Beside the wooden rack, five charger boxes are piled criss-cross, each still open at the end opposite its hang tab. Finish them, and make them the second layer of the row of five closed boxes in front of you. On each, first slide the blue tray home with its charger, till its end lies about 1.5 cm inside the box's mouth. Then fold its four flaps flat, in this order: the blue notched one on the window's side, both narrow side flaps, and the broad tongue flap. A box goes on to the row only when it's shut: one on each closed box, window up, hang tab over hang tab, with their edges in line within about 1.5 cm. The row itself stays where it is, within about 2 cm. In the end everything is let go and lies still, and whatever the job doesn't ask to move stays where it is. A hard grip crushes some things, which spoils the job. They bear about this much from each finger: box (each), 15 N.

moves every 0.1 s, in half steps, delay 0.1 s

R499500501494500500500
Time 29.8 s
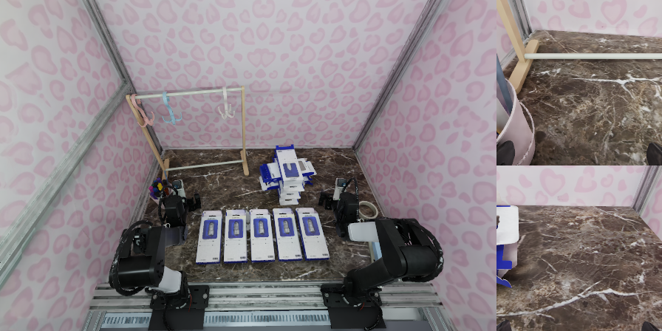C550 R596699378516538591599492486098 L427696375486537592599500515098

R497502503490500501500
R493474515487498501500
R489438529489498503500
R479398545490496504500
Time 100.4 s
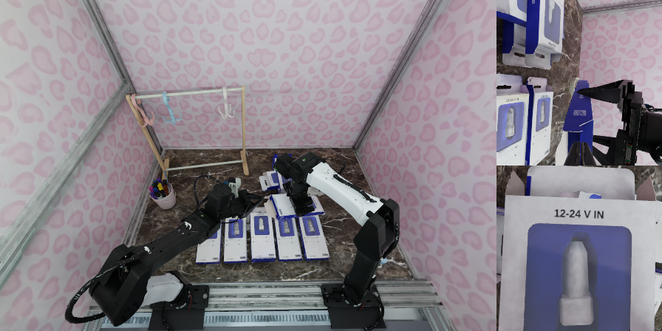C550 R546679349511599505527502404089 L512667350583530546531405506000

R465502475500486500500 L493518498493500507500
R474502481500488500500 L508518482491506505500
R492502494500496500500 L521514472493510504500
R503502503500502500500 L526510467494512503500
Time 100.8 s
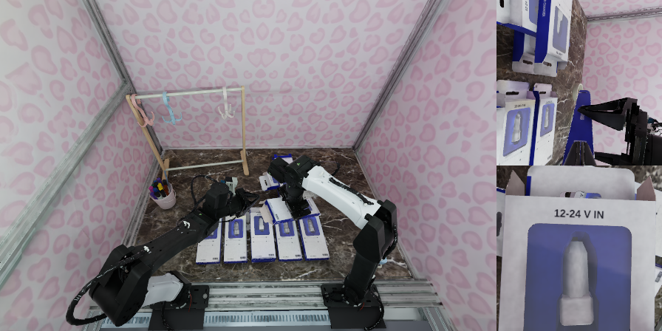C550 R541679345511599505534501406089 L509668352581532549532406509000

R508502506 L529510464494512503500
R507502507500504500500 L526510464493512504500
R499502501500500500500 L524514464490510504500
R490502495 L519516468490510504500
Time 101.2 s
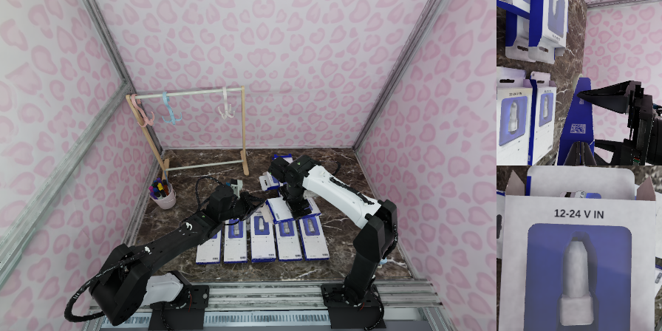C550 R542679346511599505533501406089 L513669348583533544533406507000

R485502490500494500500 L515514472489508503500
R481502488500494500500 L512512478489506503500
R482502490 L508510482490504501500
R487502493 L506506486493504501500
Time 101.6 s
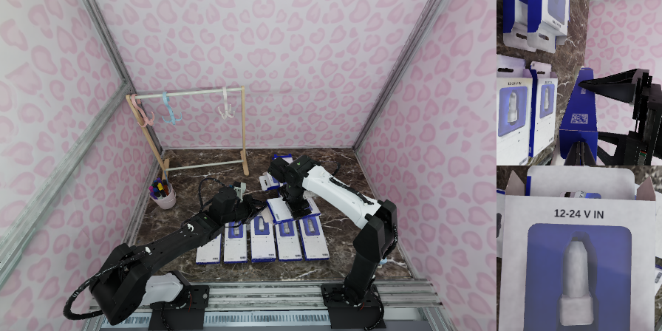C550 R541679345511599505534501406089 L515670345585534540534406508000

R503502506500504500500 L502500496497502500500
R517502515500510500500 L500496503501500499500
R532502525500516500500 L506492497503502497500
R546502534500522500500 L513488490504506496500
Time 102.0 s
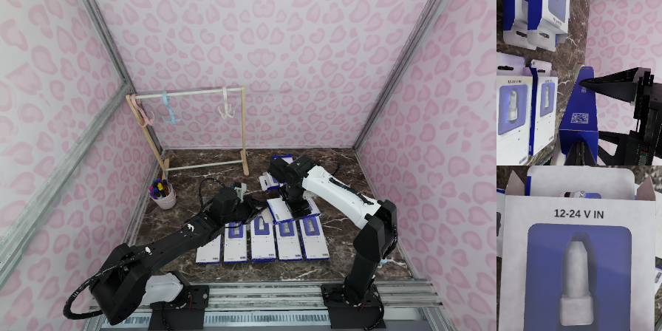C550 R542679346512599505533501406089 L516670344585534540534406508000

R549502534500522500500 L525490474503512497500
R544502529500520500500 L534492460501516499500
R533502521500516500500 L541498442500520500500
R526502516500512500500 L543500437497522500500
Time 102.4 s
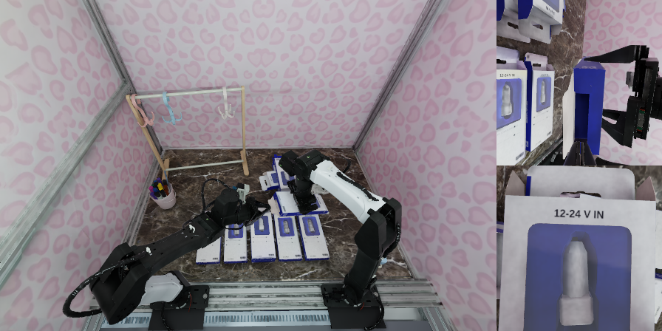C550 R550679351512599504521501402089 L519669341587533536534406506000

R508502506 L537504437494520503500
R494502500500500500500 L531508440491518503500
R475502488500492500500 L520510457490512504500
R461502482500486500500 L509512472490506504500
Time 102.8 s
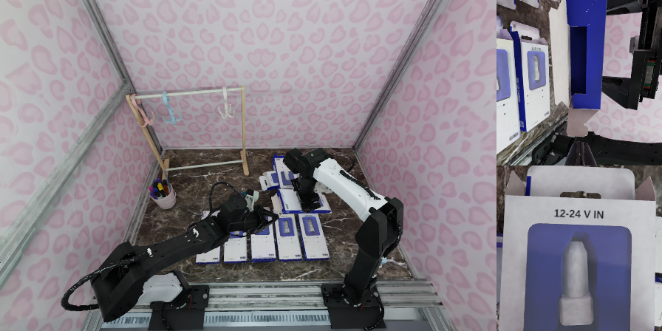C550 R553679352512599503518501402089 L525670331590534526534406502000

R464502482500488500500 L493508501491498503500
R475502488500492500500 L484504521496492501500
R482502492500494500500 L479504531496490501500
R479502490500494500500 L478504532496488501500
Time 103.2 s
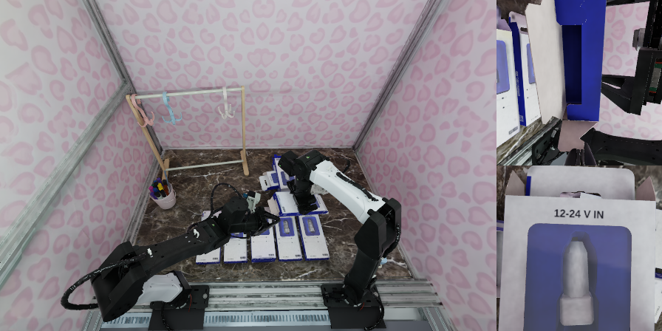C550 R549679351512599504523501403089 L525670331590535525535406503000

R471502484500490500500 L485506517494494503500
R465502481500488500500 L493508504491496503500
R467502479500488500500 L497510494491500503500
R468502481500488500500 L500510492490500504500
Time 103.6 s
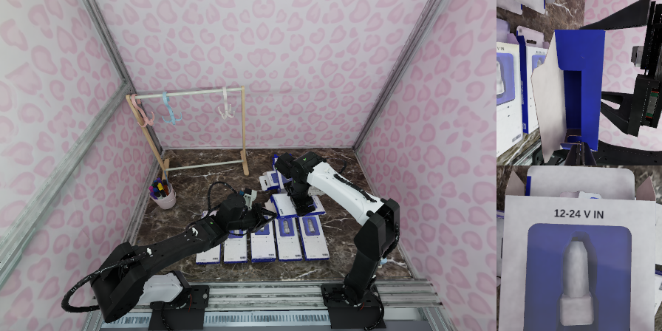C550 R546679349512599505527501404089 L523670334589535529535406505000

R479502487500492500500 L500508492491500503500
R486502491 L500506494494500503500
R501502501499502501500 L493498510499496501500
R514502512499508501500 L487494521503494500500
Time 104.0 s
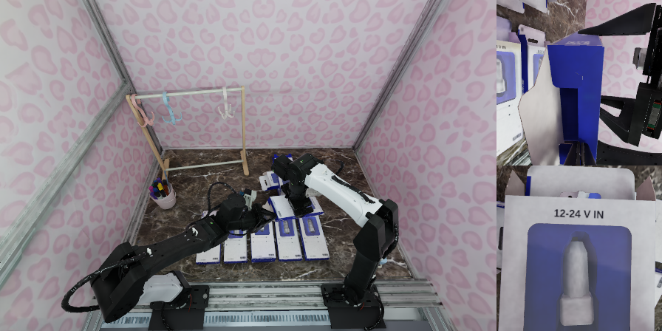C550 R544679347512599505530501405089 L523671334589535528535407506000

R526502519499514501500 L482486533506490497500
R536502524500516500500 L478480543509488495500
R529502519500514500500 L482478536510490493500
R517502512500508500500 L486478529509494495500
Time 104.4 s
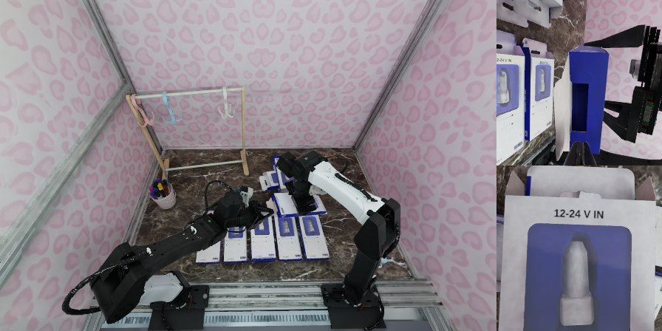C550 R548679350512599504523501403089 L520670339588534533534406507000

R506502506 L494486514507498496500
L497490508
L500492503
L500494503
